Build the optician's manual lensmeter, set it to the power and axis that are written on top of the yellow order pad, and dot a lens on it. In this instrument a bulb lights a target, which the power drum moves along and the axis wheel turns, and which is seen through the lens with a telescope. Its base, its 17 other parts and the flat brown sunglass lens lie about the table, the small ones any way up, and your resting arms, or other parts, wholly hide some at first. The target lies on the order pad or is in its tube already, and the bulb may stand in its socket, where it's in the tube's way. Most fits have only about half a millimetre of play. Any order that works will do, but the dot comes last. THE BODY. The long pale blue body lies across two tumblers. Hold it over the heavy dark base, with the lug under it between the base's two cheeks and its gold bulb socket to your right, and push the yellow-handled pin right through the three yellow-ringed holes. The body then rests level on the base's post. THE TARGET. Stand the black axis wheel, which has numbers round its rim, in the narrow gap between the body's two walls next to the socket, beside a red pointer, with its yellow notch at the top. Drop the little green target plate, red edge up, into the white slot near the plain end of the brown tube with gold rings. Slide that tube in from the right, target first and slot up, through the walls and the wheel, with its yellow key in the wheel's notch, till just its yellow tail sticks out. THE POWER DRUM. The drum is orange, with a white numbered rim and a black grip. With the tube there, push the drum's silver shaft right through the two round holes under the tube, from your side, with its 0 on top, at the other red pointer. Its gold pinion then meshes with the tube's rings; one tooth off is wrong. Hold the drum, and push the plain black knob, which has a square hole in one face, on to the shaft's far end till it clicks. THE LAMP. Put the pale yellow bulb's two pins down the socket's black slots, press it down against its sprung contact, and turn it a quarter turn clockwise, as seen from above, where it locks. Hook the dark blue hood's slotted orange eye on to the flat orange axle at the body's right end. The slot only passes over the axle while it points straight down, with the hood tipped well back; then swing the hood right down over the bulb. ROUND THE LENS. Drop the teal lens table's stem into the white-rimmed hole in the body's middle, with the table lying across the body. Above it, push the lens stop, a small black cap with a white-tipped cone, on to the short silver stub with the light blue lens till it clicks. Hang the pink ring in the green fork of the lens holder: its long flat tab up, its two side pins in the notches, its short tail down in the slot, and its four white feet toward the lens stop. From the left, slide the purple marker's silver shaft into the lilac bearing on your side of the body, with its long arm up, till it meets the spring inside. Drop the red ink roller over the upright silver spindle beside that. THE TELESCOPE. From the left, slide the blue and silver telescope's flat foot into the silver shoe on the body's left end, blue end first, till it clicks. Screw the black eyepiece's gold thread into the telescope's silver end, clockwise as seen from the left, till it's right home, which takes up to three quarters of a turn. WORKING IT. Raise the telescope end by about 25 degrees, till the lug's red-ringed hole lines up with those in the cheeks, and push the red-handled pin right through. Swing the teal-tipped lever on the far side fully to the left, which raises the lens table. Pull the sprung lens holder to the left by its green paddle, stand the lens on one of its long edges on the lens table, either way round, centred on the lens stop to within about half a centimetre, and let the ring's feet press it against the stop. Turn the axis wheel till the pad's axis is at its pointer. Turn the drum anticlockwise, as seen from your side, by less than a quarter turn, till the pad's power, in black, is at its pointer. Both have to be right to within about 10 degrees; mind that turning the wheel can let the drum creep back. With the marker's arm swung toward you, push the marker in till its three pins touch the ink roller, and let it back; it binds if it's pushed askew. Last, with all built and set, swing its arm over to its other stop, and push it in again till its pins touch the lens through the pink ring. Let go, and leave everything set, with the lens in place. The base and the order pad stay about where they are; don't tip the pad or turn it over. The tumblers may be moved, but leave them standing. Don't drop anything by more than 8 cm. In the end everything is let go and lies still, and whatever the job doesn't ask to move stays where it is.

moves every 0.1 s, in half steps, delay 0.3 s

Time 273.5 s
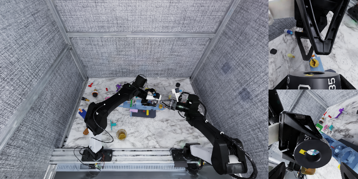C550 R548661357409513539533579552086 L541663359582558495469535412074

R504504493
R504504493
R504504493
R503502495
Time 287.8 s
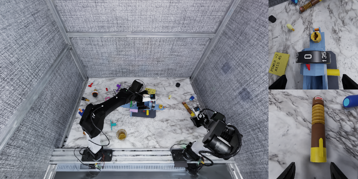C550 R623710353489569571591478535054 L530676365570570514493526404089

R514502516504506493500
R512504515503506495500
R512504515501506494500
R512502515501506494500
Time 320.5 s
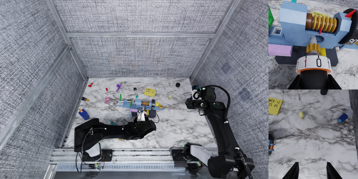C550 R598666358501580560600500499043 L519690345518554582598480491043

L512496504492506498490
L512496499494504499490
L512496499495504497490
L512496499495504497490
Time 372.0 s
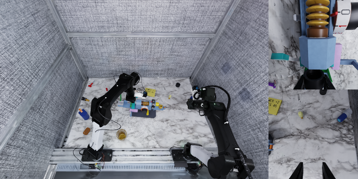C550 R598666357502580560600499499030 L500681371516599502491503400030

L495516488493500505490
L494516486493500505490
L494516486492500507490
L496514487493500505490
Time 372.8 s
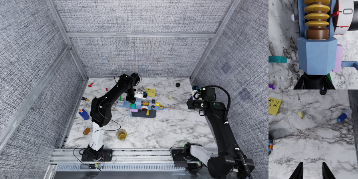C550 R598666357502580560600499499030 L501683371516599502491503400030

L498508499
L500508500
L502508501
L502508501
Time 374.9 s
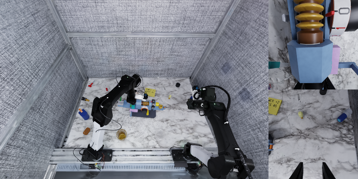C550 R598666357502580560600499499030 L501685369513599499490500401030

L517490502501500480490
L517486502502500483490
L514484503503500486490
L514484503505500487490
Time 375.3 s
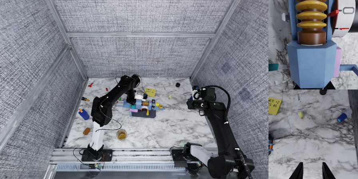C550 R598666357502580560600499499030 L501687369516599497491499400030

L514484503503500486490
L514484503505500487490
L512484504504500488490
L512484504505502491490
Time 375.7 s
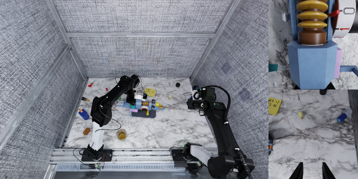C550 R598666357502580560600499499030 L501687369518598497492498400030

L512484504504502493490
L511486501503502495490
L511486501503502495490
L510486503503502495490
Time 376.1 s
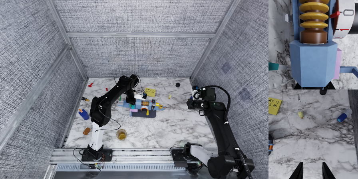C550 R598666357502580560600499499030 L501686370521598497492499400030

L508488502
L508492502
L506494501
L504496502
L504498500
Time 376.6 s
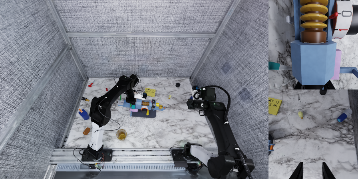C550 R598666357502580560600499499030 L502686370522598498492499400030

hold
hold
hold
L497492501
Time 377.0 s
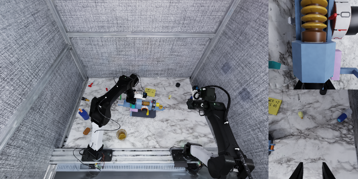C550 R598666357502580560600499499030 L502685370523597498492500400030

L490486502
L490486502
L487496500
L484500501
L482502500498496504490
L481502501499496506490
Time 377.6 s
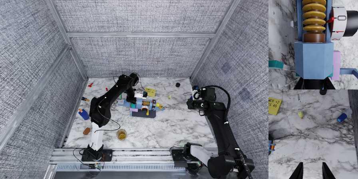C550 R598666357502580560600499499030 L503683370525597499490501400030

L478504502499496506490
L478504502499496506490
L481504501499496506490
L484504501499496506490
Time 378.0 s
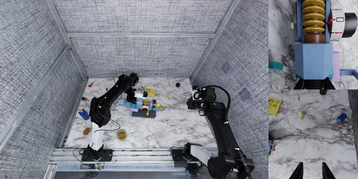C550 R598666357502580560600499499030 L504683370527596498490500400030

L484504501499496506490
L484504501499498506490
L485504499499498506490
L488502498499498506490
L494502499
L505502496
L505508496
L504510497
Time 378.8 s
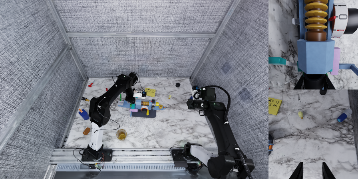C550 R598666357502580560600499499030 L501682371524597499492501400030

L504508497
L502508496
L502508496
L501508498
L500508500
L500508500
L500508500
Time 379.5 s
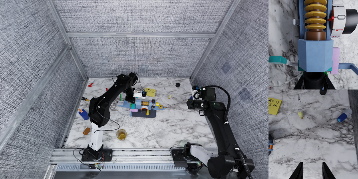C550 R598666357502580560600499499030 L501682370525597499492501400030

L496512498500498509490
L493514496501498516490
L493514496501498516490
L494510499501498512490
L493508501499498506490
L495504502
L496504503
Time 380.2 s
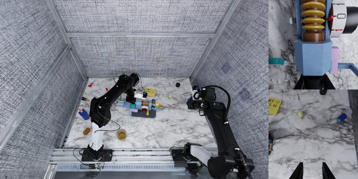C550 R598666357502580560600499499030 L501683370520598500492501400030

L496504503
L497506501
L497504501
hold
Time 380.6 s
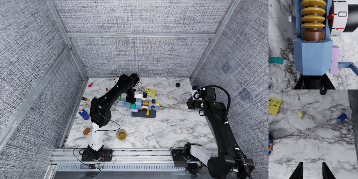C550 R598666357502580560600499499030 L501683370518598500492501400030

hold
hold
hold
hold
L503500499
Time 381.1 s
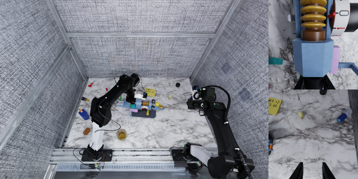C550 R598666357502580560600499499030 L501683370517598499492501400030

L506502501
L506504501
L505506503499498497490
L506504501499498493490
L508502502499498488490
L511502501499500484490
L514500498499500481490
L514496498500500482490
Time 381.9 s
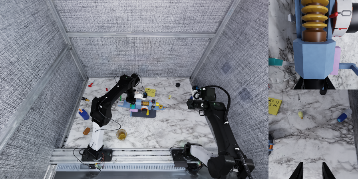C550 R598666357502580560600499499030 L501684370517598499493500400030

L517490498503502486490
L514490498503502486490
L514490498502502488490
L514490498502502488490
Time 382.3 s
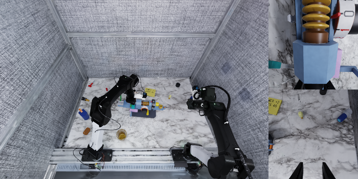C550 R598666358502580560600499499030 L501686370520598498494499400030

L514490498504502488490
L514490498504502488490
L512490499503502490490
L511490501501502494490
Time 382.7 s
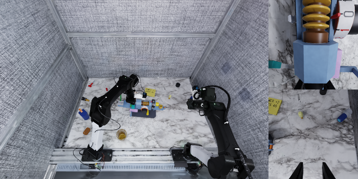C550 R598666358502580560600499499030 L501686370522598498494499400030

L509492500
L509492500
L509492500
L509492500
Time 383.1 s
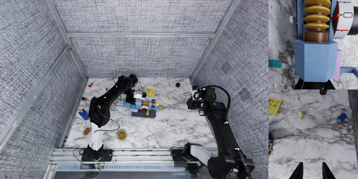C550 R598666358502580560600499499030 L501685370524597498495499400030

L509492500
L509492500
L509492500
L509492500
L506494501
L504496500
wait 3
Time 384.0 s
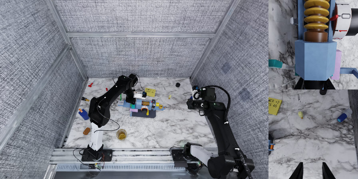C550 R598666358502580560600499499030 L502685370525597498494500400030

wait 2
L497494501
L491490500
L491490500
L488494501
L483496502
L480496503502500505490
L480496503502500505490
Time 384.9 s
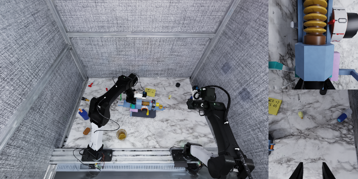C550 R598666358502580560600499499030 L503684370528596497493499400030

L480496503502500505490
L481498501502498505490
L483496502502498505490
L484498501502498505490
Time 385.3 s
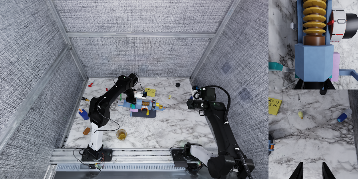C550 R598666358502580560600499499030 L503684370528596497492499400030

L487496500
L487496500
L487498500
L487498500
L487498500
L489500499
L494504499
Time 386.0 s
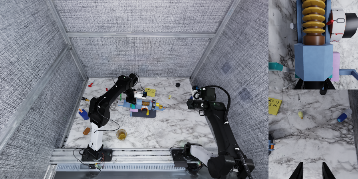C550 R598666358502580560600499499030 L503683370528596498492500400030

L504514497
L505524498494500503490
L504524500494500503490
L503524499494500503490
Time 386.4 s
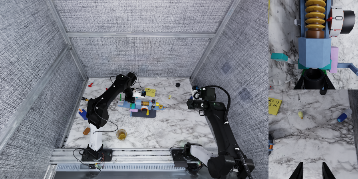C550 R598666358502580560600499499030 L501680370527596501493503400030

R482502500500488491500 L503524499494500503490
R462504498499476479500 L503520499
R437506496502456461500 L503512499
R425508492505446446500 L503504499
R423510492508440437500
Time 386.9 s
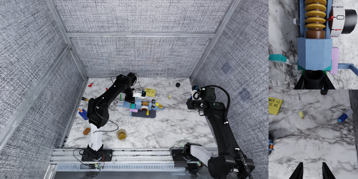C550 R596666358501580560600498502030 L501682370527596499493501400030

R428508496511442431500
R432508501515442429500
R434508502517444428500
R434510506518444426500
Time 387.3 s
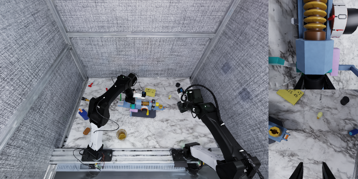C550 R580667356497579561591477534030 L501683370526597498493500400030

R431510507520444427500
R428508508525444427500
R427508507527444426500
R423506509530446425500
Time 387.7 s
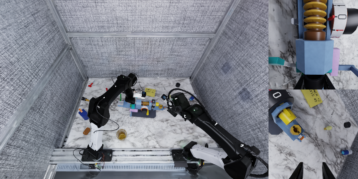C550 R564669354499576566561449560030 L501683370526597498493500400030

R422504511532446426500
R419502512535446428500
R416498510538446427500
R411498510540446428500
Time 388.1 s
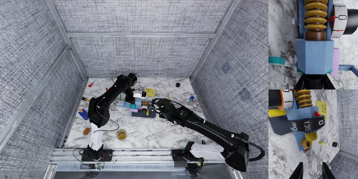C550 R548671352498569573516429568030 L501683370526597499493500400030

R407498510542448427500
R404496511544448428500
R401494509549450428500
R435490511538466448500
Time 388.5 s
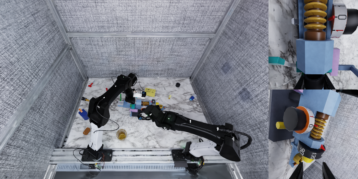C550 R532674352493559581470422555030 L501683370526597498493500400030

R471484512528484467500
R502480514519498485500
R511488510512504490500
R513494509509506491500
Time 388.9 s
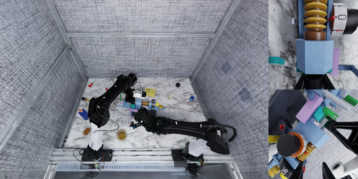C550 R516675351485548587436428529030 L501683370526597498493500400030

R514496507508506493500
R513498505505506494500
R510502503504504497500
R506504501
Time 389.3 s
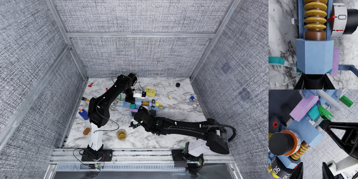C550 R515673352485544589433429524030 L501683370526597498493500400030

R504506500
hold
hold
hold
